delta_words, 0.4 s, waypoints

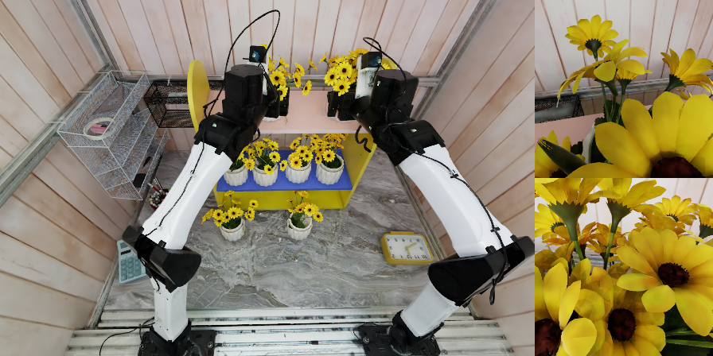R 215 331 563, -13 18 97, 99 1 13, 94. L -3 316 559, 23 15 96, 97 -3 -23, 93. Camera 802, 0 77 64, 100 0 0

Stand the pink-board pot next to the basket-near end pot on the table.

R left 2 down 7 away 8 tipright 1 open 1 L right 6 down 19 away 9 tipnear 2 cw 1 tipleft 2 open 1
